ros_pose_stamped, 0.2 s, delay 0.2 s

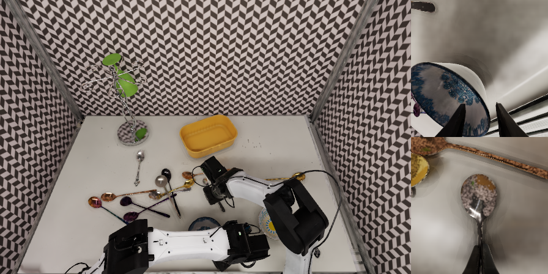R 325 -79 14, 29 13 -95, 45 -90 2, 5. L 120 -66 55, 29 20 -94, -77 -54 -35, 38. Camera -88 -41 889, 62 0 -78, 0 -100 0
right_pose: {position: {x: 0.3246, y: -0.0785, z: 0.0143}, orientation: {x: -0.960, y: -0.227, z: -0.159, w: 0.029}}
right_gripper: {position: 0.0046}
left_pose: {position: {x: 0.1198, y: -0.0660, z: 0.0549}, orientation: {x: -0.873, y: 0.454, z: -0.082, w: 0.158}}
left_gripper: {position: 0.0379}

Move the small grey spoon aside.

right_pose: {position: {x: 0.3245, y: -0.0787, z: 0.0143}, orientation: {x: -0.961, y: -0.227, z: -0.158, w: 0.029}}
right_gripper: {position: 0.0000}
left_pose: {position: {x: 0.1156, y: -0.0698, z: 0.0635}, orientation: {x: -0.874, y: 0.455, z: -0.084, w: 0.150}}
left_gripper: {position: 0.0381}
